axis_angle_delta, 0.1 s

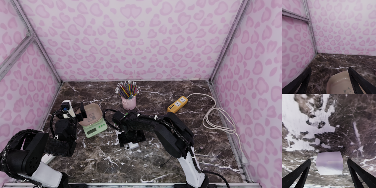R 240 -2 21, -1 0 -100, 27 -96 0, 91. L 382 316 185, 98 19 3, 19 -98 -5, 92. Camera -132 -66 886, 64 2 -76, 1 -100 -2

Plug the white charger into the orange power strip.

right position: -0.2 0.0 0.2; rotation: 0.01 0.00 -1.00 30.3; gripper: 9.2
left position: 0.0 0.0 0.0
